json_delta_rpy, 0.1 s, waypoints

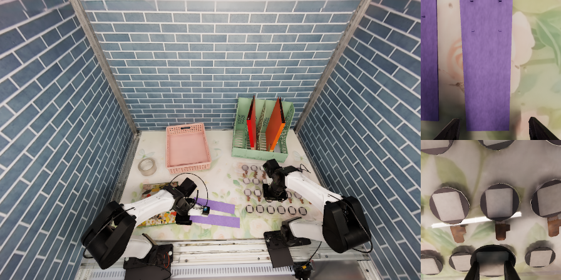R 175 -276 56, 2 -2 -100, -21 -98 2, 24. L 139 124 31, -7 -26 -96, -98 22 1, 65. Camera -139 68 891, 66 -8 -75, -11 -99 1

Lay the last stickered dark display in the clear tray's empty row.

{"right": {"position": {"x": -26.6, "y": -57.4, "z": 0.0}, "rotation": {"roll": 0.4, "pitch": 1.4, "yaw": 2.3}, "grip": 0.20}, "left": {"position": {"x": 0.4, "y": -0.1, "z": 0.3}, "rotation": {"roll": -0.1, "pitch": -0.1, "yaw": 0.3}, "grip": 0.72}}
